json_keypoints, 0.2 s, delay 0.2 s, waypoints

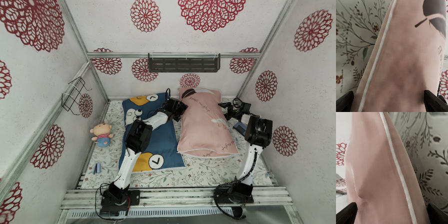R 569 -364 73, 70 62 -37, -29 -22 -93, 92. L 531 -71 101, 56 -61 -56, 32 -46 83, 92. Camera -135 61 882, 65 -2 -76, -2 -100 1
{"right": {"points": [485.4, -437.8, 116.3, 585.7, -351.8, 124.5, 552.8, -376.1, 20.5]}, "left": {"points": [464.1, 2.8, 168.1, 549.2, -96.5, 147.4, 513.5, -44.6, 54.7]}}

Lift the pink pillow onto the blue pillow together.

{"right": {"points": [485.8, -428.9, 119.8, 582.7, -343.9, 121.5, 556.2, -364.0, 33.6]}, "left": {"points": [455.8, -9.6, 172.3, 536.2, -108.6, 147.6, 505.9, -62.1, 64.5]}}
